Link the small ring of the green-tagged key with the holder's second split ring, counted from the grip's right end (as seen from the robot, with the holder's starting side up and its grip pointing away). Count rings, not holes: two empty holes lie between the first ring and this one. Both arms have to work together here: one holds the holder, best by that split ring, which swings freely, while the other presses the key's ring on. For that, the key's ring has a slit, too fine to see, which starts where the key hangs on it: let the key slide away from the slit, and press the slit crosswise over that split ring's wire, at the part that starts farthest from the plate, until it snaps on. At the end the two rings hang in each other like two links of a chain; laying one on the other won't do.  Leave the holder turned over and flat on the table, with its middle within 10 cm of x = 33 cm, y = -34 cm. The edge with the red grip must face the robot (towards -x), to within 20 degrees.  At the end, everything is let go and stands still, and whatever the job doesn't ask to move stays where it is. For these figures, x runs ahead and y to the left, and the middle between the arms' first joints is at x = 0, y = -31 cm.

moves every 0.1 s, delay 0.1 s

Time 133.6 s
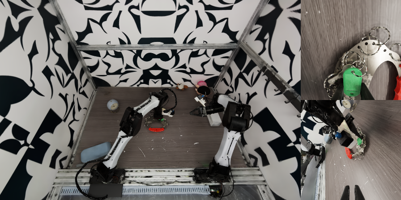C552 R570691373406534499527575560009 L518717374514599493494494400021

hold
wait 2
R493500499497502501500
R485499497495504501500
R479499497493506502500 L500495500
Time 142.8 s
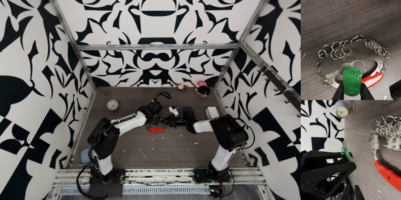C552 R518696358405527514528596506009 L509698364520587545593498463021

R484494478515493508500
R482494482513494507500
R481494487511495507500
R484495490509497506500
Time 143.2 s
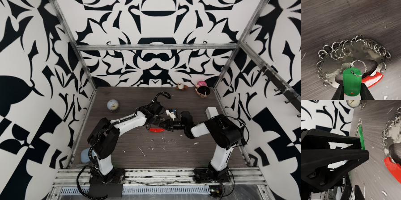C552 R512696352402519509521596521009 L509698364520587545593498463021

R487497493507498505500
R493496497505500503500
R494496499504501503500
R494496500503501503500
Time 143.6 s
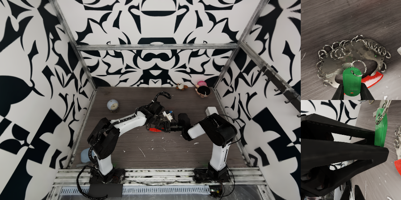C552 R508696349401516505516595527009 L509698364520587545593498463021

R492497499503501503500
R491497499503501502500
R491496500504501503500
R494495502503502502500
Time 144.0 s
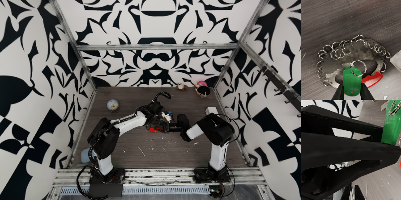C552 R506696347401514503514594529009 L509698364520587545593498463021

R497496503502503502500
R499496504501503501500
R500496504501503501500
R500497503501503501500
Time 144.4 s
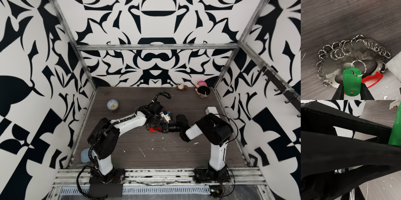C552 R505696347401513503513594531009 L509698364520587545593498463021

R500497503501503501500
R500497503
R500498501
hold
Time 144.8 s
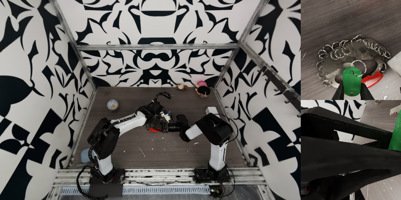C552 R504695348401512505513594532009 L509698364520587545593498463021

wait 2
R503500501
R505501502
R507501504
R508502504
R508502504
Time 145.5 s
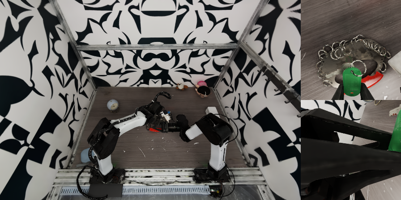C552 R504695348401512506513594531009 L509698364520587545593498463021

R507502503
R505502501
R504502500
R504502500
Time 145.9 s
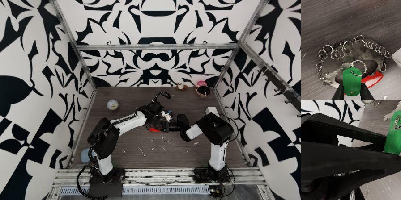C552 R505695349401512506514594531009 L509698364520587545593498463021

R503502500
R502502499
R500502498
R500503498
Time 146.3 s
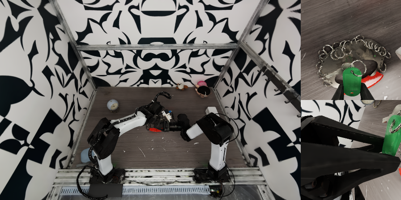C552 R506695349401512506513594532009 L509698364520587545593498463021

R500503499
R500502499
hold
hold
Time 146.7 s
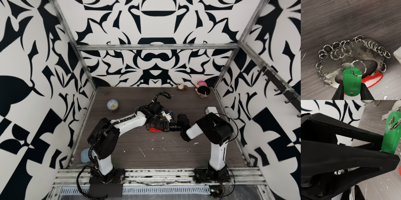C552 R506696349401512505513594532009 L509698364520587545593498463021

hold
R511499503499501500500
R521499506499503500500
R529497511499504500500
R529492513500504501500
R523485517502504501500 L500499500503499502490
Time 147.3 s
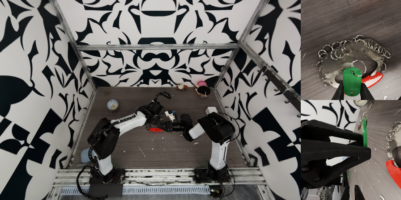C552 R513698352401513509516595528009 L509698364520587545593498463021

R519482520501505501500 L499498500507498504490
R514482524501505500500 L499497501510497505490
R510482526500505500500 L499495504513497505490
R506482525501505500500 L499490508514496503490
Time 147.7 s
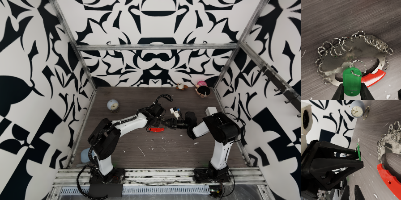C552 R520696358402513516517595527009 L508701361516587546593503462021

R502484521501504500500 L499486511515496502490
R499486518500504500500 L500484512515496502490
R498486518501504500500 L500482511515496501490
R498487516501504500500 L501482510513496500490
